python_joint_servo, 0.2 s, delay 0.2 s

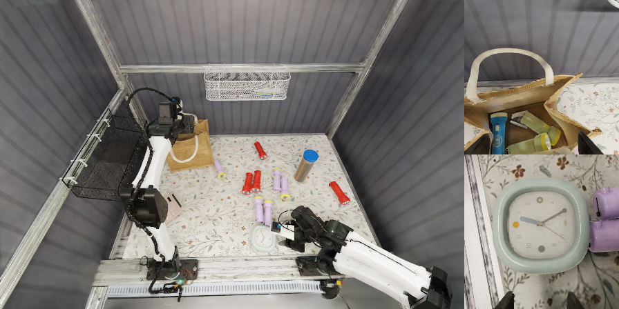R joints 45 39 23 -45 -15 -27, 93 -145 73, 12 51 -85, 97 -24 0, 38. L joints -3 108 111 -37 1 -2, 542 270 316, 83 -7 -56, -6 -100 4, 70. Camera -120 57 903, 62 -1 -78, -2 -100 -1
right.servo_j([0.779, 0.685, 0.402, -0.792, -0.262, -0.463])
right.gripper.move(0.038)
left.servo_j([-0.060, 1.877, 1.940, -0.651, 0.018, -0.035])
left.gripper.move(0.070)

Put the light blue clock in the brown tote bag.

right.servo_j([0.779, 0.685, 0.402, -0.792, -0.263, -0.463])
left.servo_j([-0.143, 1.798, 1.887, -0.773, 0.105, -0.143])
left.gripper.move(0.065)
